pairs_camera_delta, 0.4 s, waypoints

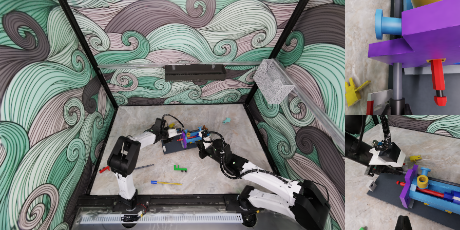R 138 160 799, -58 -26 77, 80 -37 48, 0. L 9 143 973, 59 14 79, 21 92 -32, 15. Camera 905, -2 -64 -77

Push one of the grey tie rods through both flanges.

R: position x=+45 y=-68 z=-24 rotation rx=-7.1 ry=-11.3 rz=-11.4 | L: rotation rx=-0.2 ry=-0.5 rz=+0.4 grip=-15
